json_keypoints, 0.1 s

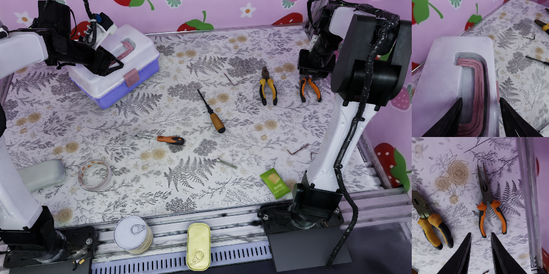R 410 -440 67, 15 -6 -99, -33 -94 0, 33. L 491 156 133, 47 -53 -71, -75 -66 -1, 60. Camera -132 -45 697, 50 -6 -86, -12 -99 0
{"right": {"points": [391.4, -432.9, 185.5, 418.5, -414.8, 67.1, 401.0, -464.3, 67.1]}, "left": {"points": [434.3, 219.8, 217.9, 460.4, 130.1, 132.6, 520.7, 182.7, 133.2]}}

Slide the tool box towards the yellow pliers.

{"right": {"points": [388.1, -431.7, 186.2, 413.0, -412.7, 67.3, 395.4, -462.7, 67.5]}, "left": {"points": [432.7, 218.0, 212.7, 458.2, 128.3, 127.4, 518.0, 180.6, 127.3]}}
